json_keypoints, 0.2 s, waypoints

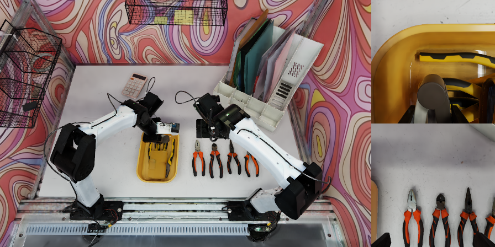R 261 -145 181, 36 -1 -93, 0 -100 1, 84. L 285 66 58, -2 -33 -94, -100 5 1, 34. Camera -110 -45 933, 47 0 -88, 0 -100 0
{"right": {"points": [218.0, -144.0, 292.6, 261.5, -93.2, 180.2, 261.2, -197.1, 181.2]}, "left": {"points": [288.0, 105.6, 171.3, 258.1, 67.1, 58.3, 312.4, 64.6, 57.9]}}

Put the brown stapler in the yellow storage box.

{"right": {"points": [218.0, -143.9, 292.6, 261.6, -92.8, 180.3, 261.3, -197.4, 181.3]}, "left": {"points": [288.6, 106.1, 170.4, 251.1, 68.7, 57.4, 319.0, 65.5, 56.4]}}
